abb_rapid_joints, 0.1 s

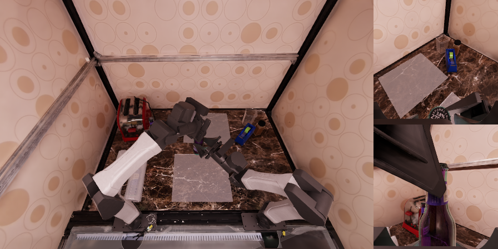R joints 45 82 30 66 0 1, 301 0 231, 68 69 23, 71 -70 0, 46. L joints -45 88 100 -42 0 0, 299 2 325, 61 -61 -51, -71 -71 0, 56. Camera -125 62 876, 64 -1 -77, -1 -100 0
T_ROB_R: MoveAbsJ [45.1,82.0,29.8,65.5,-0.3,0.5], vmax, fine, tool0;
T_ROB_R: g_MoveTo 45.7;
T_ROB_L: MoveAbsJ [-45.5,88.1,99.8,-42.4,-0.3,-0.3], vmax, fine, tool0;
T_ROB_L: g_MoveTo 56.4;

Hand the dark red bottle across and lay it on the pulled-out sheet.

T_ROB_R: g_MoveTo 24.8;
T_ROB_L: MoveAbsJ [-45.5,86.2,101.6,-45.4,-0.4,-0.3], vmax, fine, tool0;
